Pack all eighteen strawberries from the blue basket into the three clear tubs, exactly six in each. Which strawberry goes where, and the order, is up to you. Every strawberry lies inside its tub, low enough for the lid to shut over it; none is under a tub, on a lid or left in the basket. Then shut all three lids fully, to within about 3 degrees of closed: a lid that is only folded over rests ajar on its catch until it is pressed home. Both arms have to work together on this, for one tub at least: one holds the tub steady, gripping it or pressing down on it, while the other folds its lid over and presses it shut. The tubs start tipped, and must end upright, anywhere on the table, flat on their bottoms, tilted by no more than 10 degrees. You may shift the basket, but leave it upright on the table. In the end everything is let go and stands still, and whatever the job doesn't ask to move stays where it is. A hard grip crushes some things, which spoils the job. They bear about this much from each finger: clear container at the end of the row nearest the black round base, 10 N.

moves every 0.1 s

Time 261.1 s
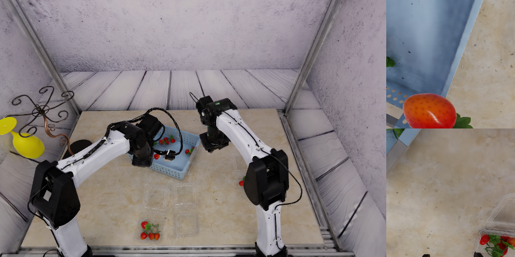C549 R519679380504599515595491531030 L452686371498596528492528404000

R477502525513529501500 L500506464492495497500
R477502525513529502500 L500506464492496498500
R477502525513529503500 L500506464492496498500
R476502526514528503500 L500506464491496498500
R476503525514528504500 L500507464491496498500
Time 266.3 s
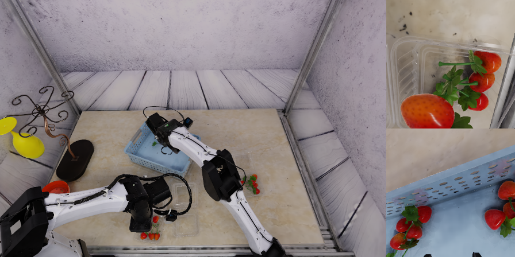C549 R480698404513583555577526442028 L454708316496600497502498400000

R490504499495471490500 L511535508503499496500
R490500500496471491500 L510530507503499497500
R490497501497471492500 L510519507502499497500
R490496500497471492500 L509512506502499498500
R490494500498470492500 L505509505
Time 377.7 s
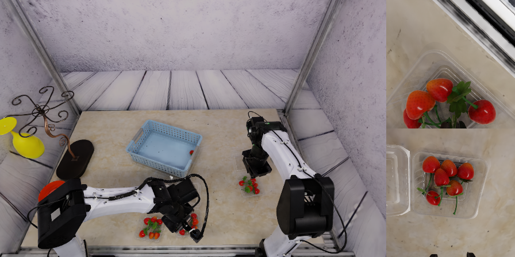C549 R554687355500600499529500404020 L492710317532595494428520433003

L505508503
L503508502
L502508501500500501529
L501508501500500501529
L501507501500500501520
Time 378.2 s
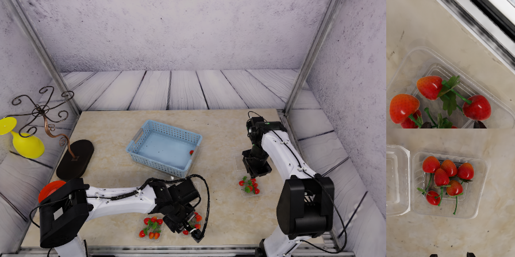C549 R554687355500600499529500404020 L493711317532595494429520433031

L501504501
L500502501
hold
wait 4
L499493500
L500486500
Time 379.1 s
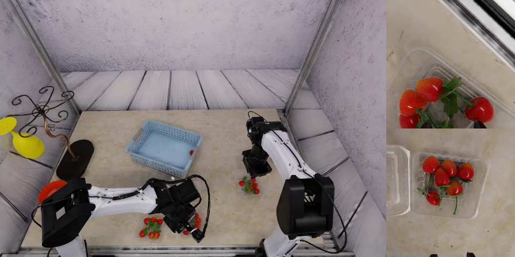C549 R554687355500600499529500404020 L493712318532595494428520433031

L499475500
L501463501
L499445505
L494433508501500497500
L487433510
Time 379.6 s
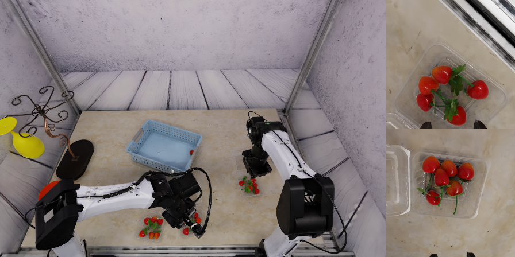C549 R554687355500600499529500404020 L493699319532595495429520432031

L480440511
L481462504
L486478498499503501500
L492486495499503500500
L497486497500503498500
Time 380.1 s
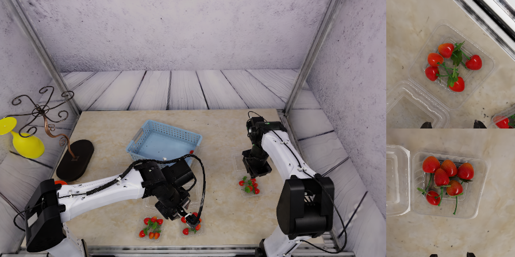C549 R554687355500600499529500404020 L488691321529595495429518432031

L500486498500502497500
L501485499500502497500
L502486499500501496500
L502488500500501497500
L501493500
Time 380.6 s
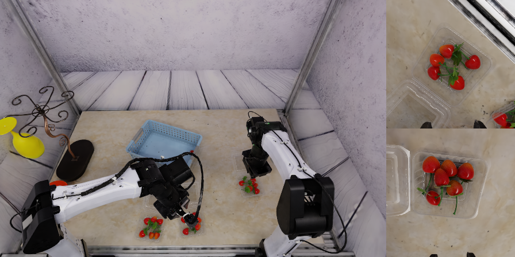C549 R554687355500600499529500404020 L488687321531595494428520433031

L501498500
hold
L500502500
L500502501
L500502501
L500502501
L500502500
L501502500
L500502500
L500502500
L500496512
L501491524
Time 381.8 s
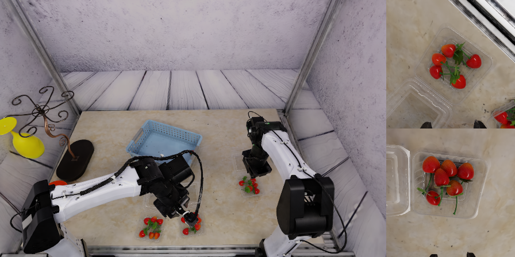C549 R554687355500600499529500404020 L488686323532595494429520433031

L501488535499495498500
L499491536498492497500
L497496533496491496500
L499498533495490496500
L501500534495490495500
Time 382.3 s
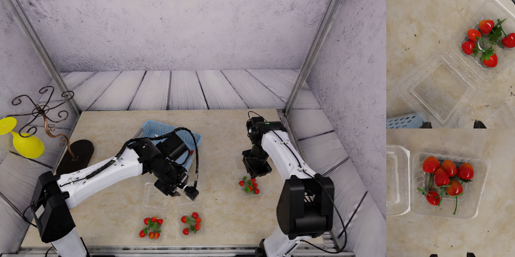C549 R554687355500600499529500404020 L488682339537593497439522424031

L502502535495490495500
L503503535496490494500
L504504537496489494500
L505504538497490493500
L506505539497490492500
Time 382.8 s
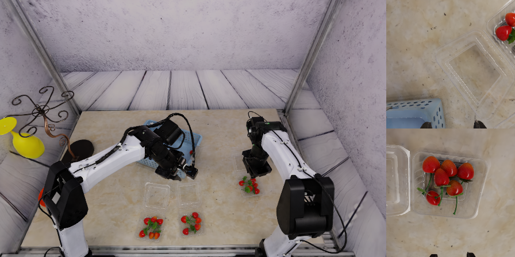C549 R554687355500600499529500404020 L487683354543590499451522415031

L506506539497490492505
L506506539497490492505
L507506539497491492500
L506506539498491492500
L506508539498492492500
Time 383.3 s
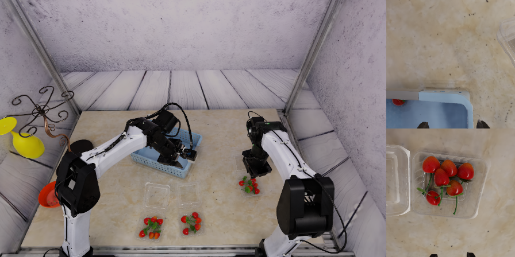C549 R554687355500600499529500404020 L488686370550587502464523410035

L506509539498492492500
L506511540498493492500
L506512539498493492500
L505514538498493492500
L505515537498494492500
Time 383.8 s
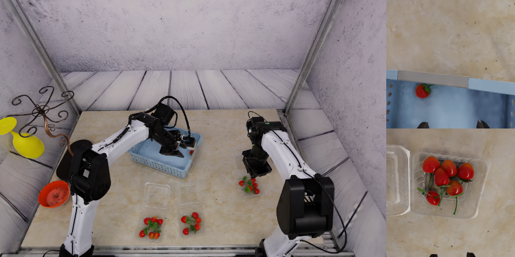C549 R554687355500600499529500404020 L488691385556583505474523406035

L506510525498496493500
L506511523498496494500
L506511520498497494500
L506511522499497494500
L503511516499497495500
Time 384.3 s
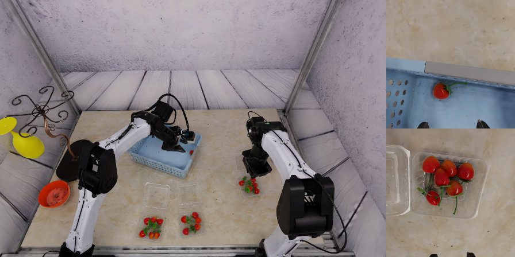C549 R554687355500600499529500404020 L489696394561579506479523405035

L503511513499498497500
L504509511499498498500
L505510512
L503512510
L501512509
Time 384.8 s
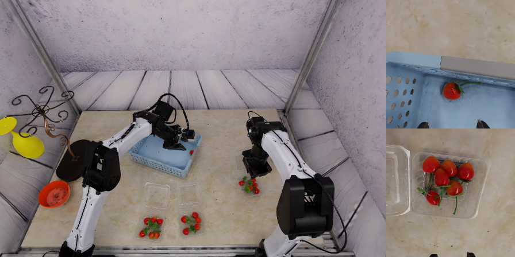C549 R554687355500600499529500404020 L489698398562578507480524405035

L500511508
L501510507
L501510505
L501509502
L500508501
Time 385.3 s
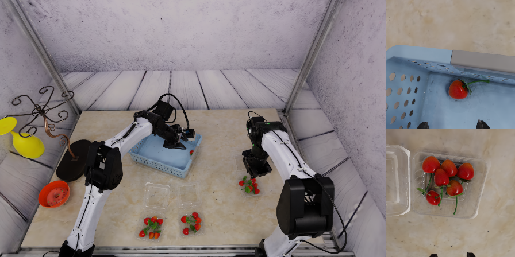C549 R554687355500600499529500404020 L489700400562578508481524405035

L500506500
L500505500
L501506500
L501506500
L501506500
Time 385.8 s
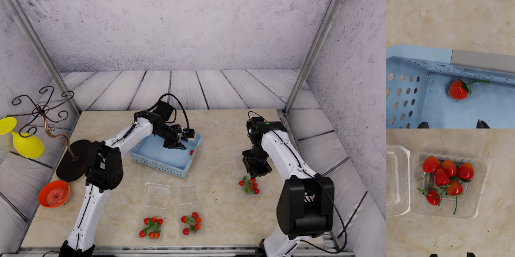C549 R554687355500600499529500404020 L490700400562578507481523405035

L500504500
hold
hold
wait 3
L509511498500500499506
L517522496500500500506
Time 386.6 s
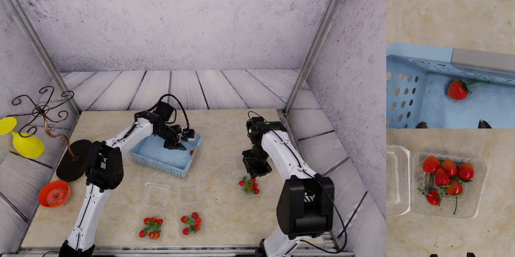C549 R554687355500600499529500404020 L490701401562578507482523404039

L522534497
L524543497
L521542498
L515536501
L508521503
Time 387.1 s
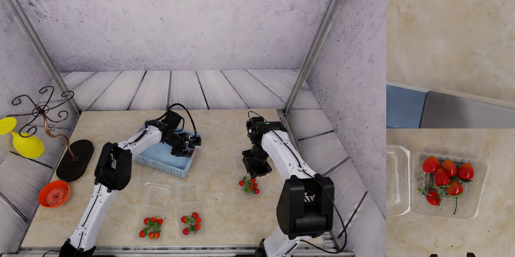C549 R554687355500600499529500404020 L497715400563578504481520404041

L504510504503499500500
L503503503503500500500
L502504501
L501505500
L501505500
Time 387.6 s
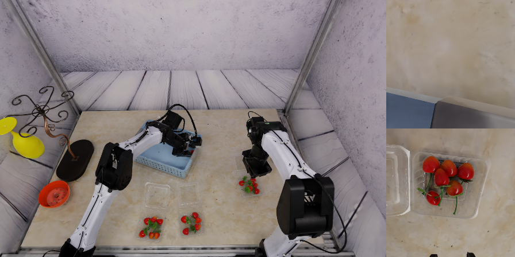C549 R554687355500600499529500404020 L498715401564577506482522404041

L501505499501500502470
L500506499501500502470
L499505499501500502483
L499504499500500501488
L499503499500500501488
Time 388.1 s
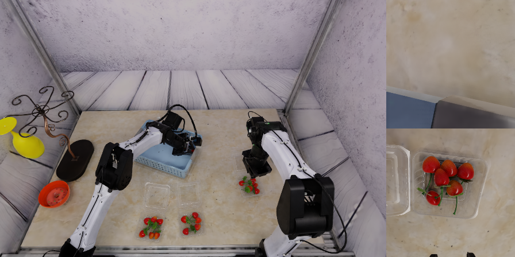C549 R554687355500600499529500404020 L498715401563577507482523404023

L499503498500500501488
L499503498
L498502498
L495496496
L492489494
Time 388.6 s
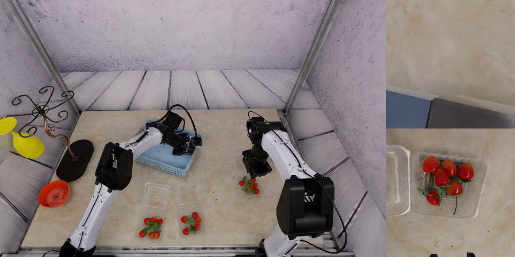C549 R554687355500600499529500404020 L498716402564576508482525405023

L489479492
L486468490
L484451486
L483434485
L484420486503500497490
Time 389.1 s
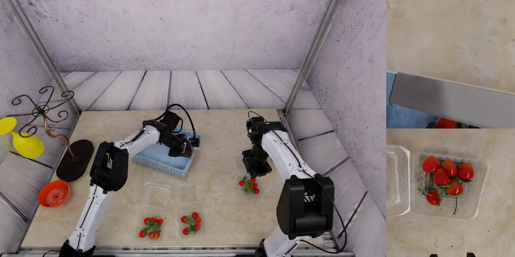C549 R554687355500600499529500404020 L493709395560580504481518404023

L484414488504500496490
L488434492504500496490
L491457496503501497490
L495474500502501497490
L497480502502501497490
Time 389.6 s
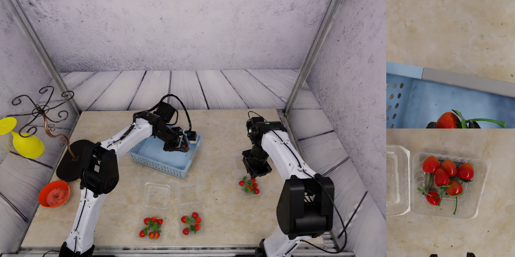C549 R554687355500600499529500404020 L490696392560580504481519404023

L499478504503500496490
L499477506504500496490
L500477506504500496490
L502479505504500496490
L503483502503501496490
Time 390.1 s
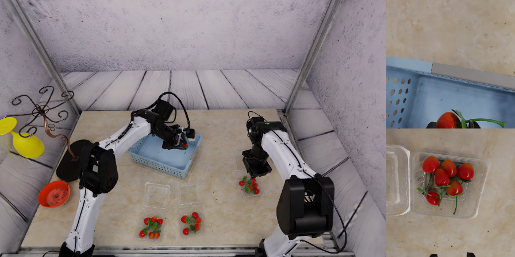C549 R554687355500600499529500404020 L489693394560579506482521404023

L503488499502501497490
L503493499
L502498499
L502501500
L501502500
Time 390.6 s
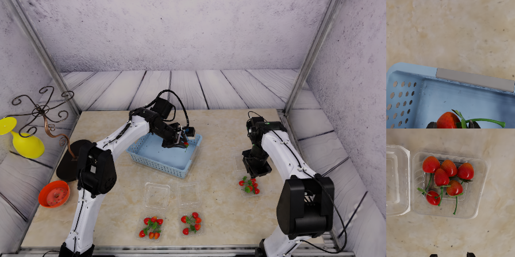C549 R554687355500600499529500404020 L490690393562578507482523404023

L501502500
L501502500
L501503500
L500503499
L500503499
L500503499
L500503499
L500500487497498501490
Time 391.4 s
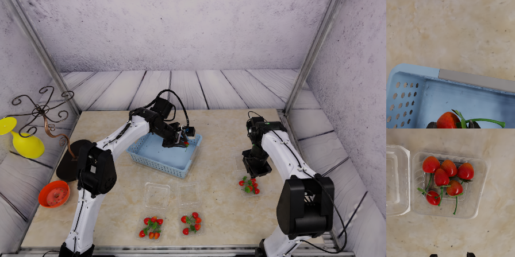C549 R554687355500600499529500404020 L490690394563578507482523404023

L501496476494495502490
L500493469490489504490
L503487470488484505490
L502489472487480507490
L498495473484477509490
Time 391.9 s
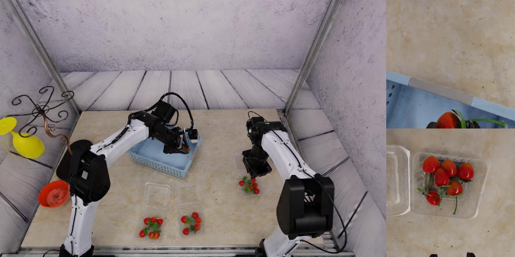C549 R554687355500600499529500404020 L492685382560580505493512401023

L494502471482475511490
L493504470482474511490
L493504468483474512490
L493503468484473512490
L493502468485473512490
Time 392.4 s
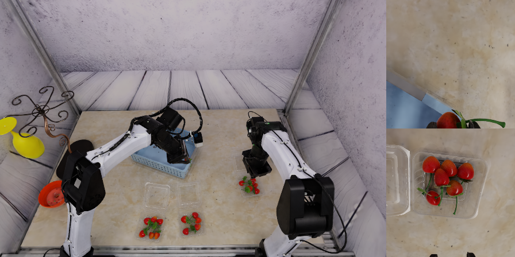C549 R554687355500600499529500404020 L493684369550586503518493402023

L492503468486472512490
L492504468487472513490
L491505468487471513490
L491506467489471513490
L490506466489470514490
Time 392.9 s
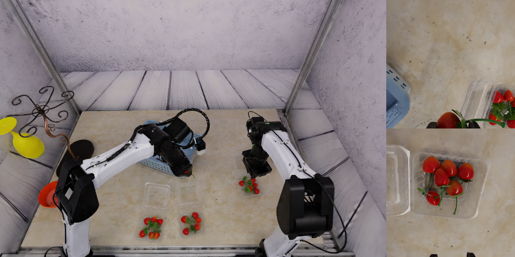C549 R554687355500600499529500404020 L493684354539592501546482413023

L490505466491470514490
L491505467493469514490
L490506465494469514490
L489506465495468514490
L489506465497468514490
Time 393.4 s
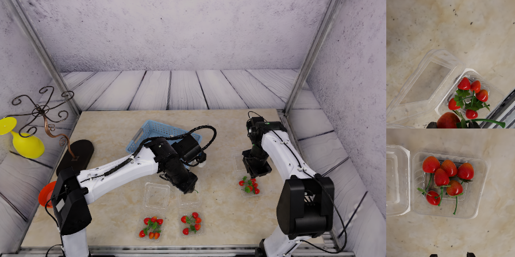C549 R554687355500600499529500404020 L495684338528596502572481433022

L488506466499468514490
L488506480501475511490
L487506483502477510490
L487505486503478510490
L487505484504479510490
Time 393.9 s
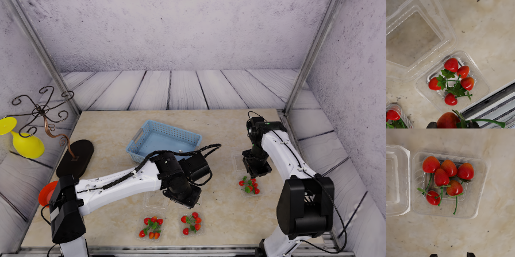C549 R554687355500600499529500404020 L495685326518598505587486453022

L489503489504485508490
L488503492504488507490
L488503495504490507490
L488504495504491507490
L489504494504493506490
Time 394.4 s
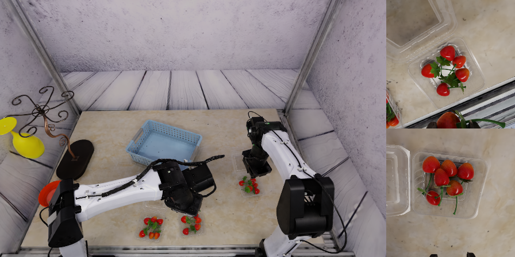C549 R554687355500600499529500404020 L495686320515599507592489462022

L489504495504494506490
L489503497505494506490
L491502497505494506490
L490502498505495506490
L489502501504496506490
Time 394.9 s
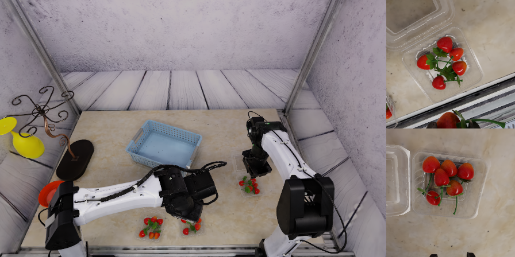C549 R554687355500600499529500404020 L496686317514599508593490465022

L489502504504496505490
L489502505504497505490
L489502505504497505490
L489502506504497505490
L491502505504498505490
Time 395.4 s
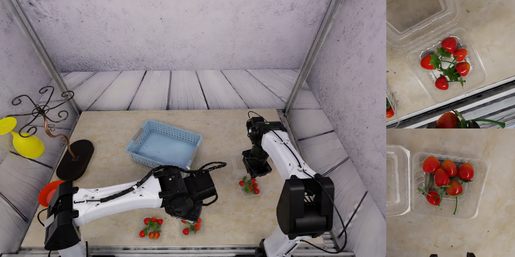C549 R554687355500600499529500404020 L494686317512599510594492467022

L493502503503499504490
L496501502
hold
hold
hold
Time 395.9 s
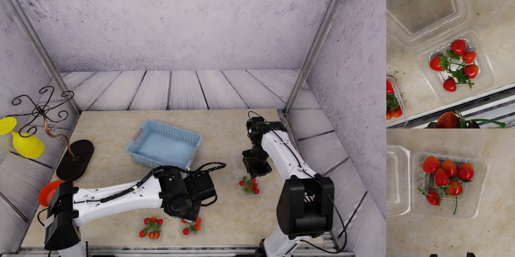C549 R554687355500600499529500404020 L493686318509599513595496468022

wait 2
L498514500
L495527500
L495537500
L501537502500500497490
L508532504501500494490
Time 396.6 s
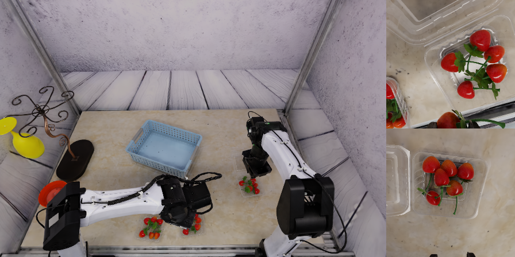C549 R554687355500600499529500404020 L488699316503599511595501468022

L511531504502500493490
L512528505501500494490
L512526504501500495490
L512518504501500496490
L508514503
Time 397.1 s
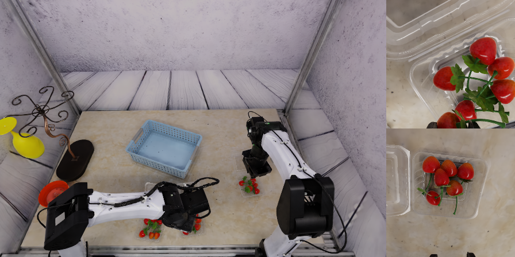C549 R554687355500600499529500404020 L489707317508599513595497468022

L506509503
L504508502
L503508501499500500514
L502508501499500500510
L501507500499500500507
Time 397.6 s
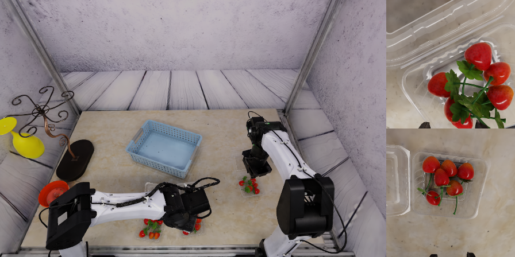C549 R554687355500600499529500404020 L490708317509599513595496468033

L501505500
L501502500
hold
hold
hold
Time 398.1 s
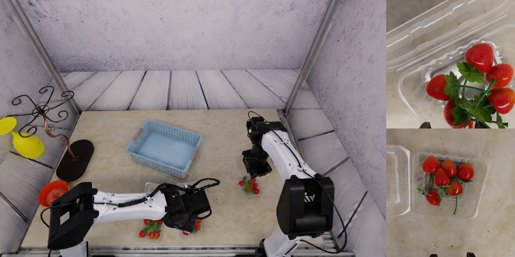C549 R554687355500600499529500404020 L490709317509599513594496468032

L500492500
L500485501
L500474501
L502463501
L502447501
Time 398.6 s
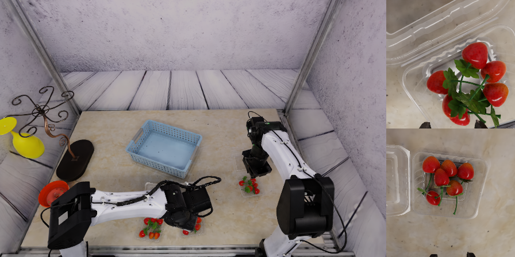C549 R554687355500600499529500404020 L491705317508599512595496468032

L500435500
L497439500
L493450498
L489470497
L489483497
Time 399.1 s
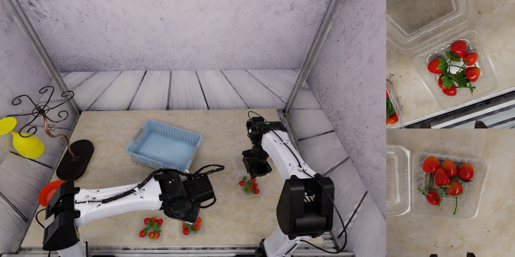C549 R554687355500600499529500404020 L492690318509599512595495468032

L493487498
L496487500
L498486500
L499486501
L500487501
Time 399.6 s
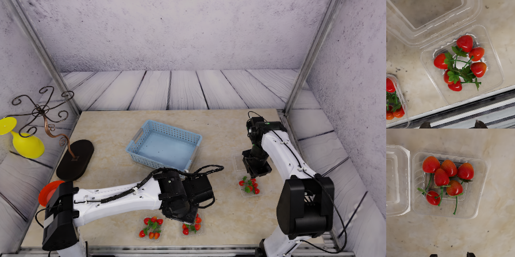C549 R554687355500600499529500404020 L491689317508599512595496468032

L501489501
L501494501
hold
hold
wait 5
R490502494501495498500 L494497505
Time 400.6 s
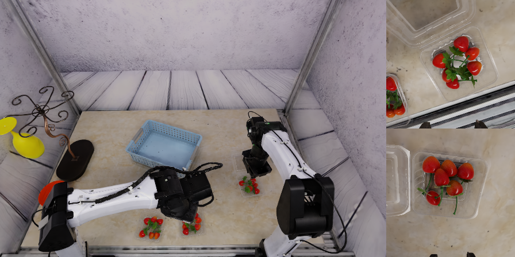C549 R554687355500600499529500404020 L491686318510599512595495468032

R480503488502490495500 L488492511
R473504482504484493506 L482490514497504501495
R471502482507481492506 L480488514494509501495
R475501485509480491506 L480488511491513499495
R477501488510479491500 L481490508489516498500
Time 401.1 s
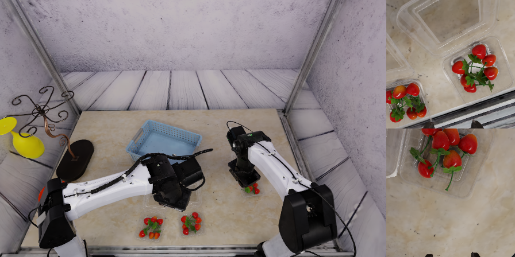C549 R542689347507600504551500414027 L484684326509599508593495464026

R477502489510479491505 L480492506488518496500
R478502490510478492500 L481492506488518495500
R478502490511478492500 L482493506488518493495
R477502490511477492500 L483493505489518491495
R477501490511477493506 L484494505490518489495
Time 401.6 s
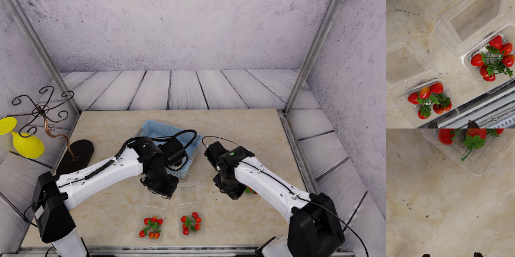C549 R531691340512598516575501433032 L475682333513599493586485451021

R476501491512477494506 L484494505490518487500
R476501491513478494506 L484496505491518486500
R475501491513478495500 L483498504492517485500
R474501491513478495500 L484499503493517484495
R474501492514478496500 L485501502494516483495
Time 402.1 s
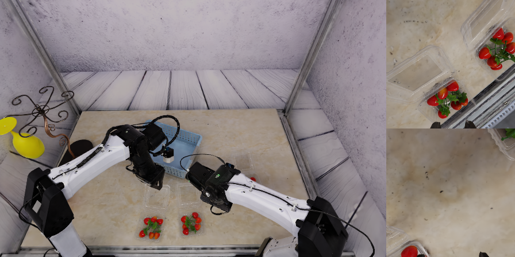C549 R521692333511595530592502460039 L466681341526595484575469441016

R472500491514478497506 L486502502495515482495
R471500491515478498506 L487502502496514481500
R469499490516478499507 L489503503498514480500
R468500489516478499500 L491503504500513479500
R466499489516479500505 L493505504502513479500
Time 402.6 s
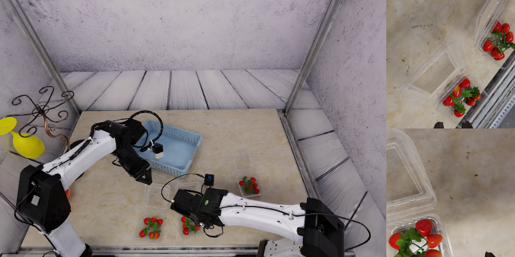C549 R509694325503589545600502491048 L457683346541589478560456434013

R464499489517480501500 L494506505503512479500
R463500489517481501505 L495507505504511479500
R463503488517482501500 L496508506505510479500
R463503489517484501506 L497510506506510479495
R462502488517485503505 L498512506507510479495
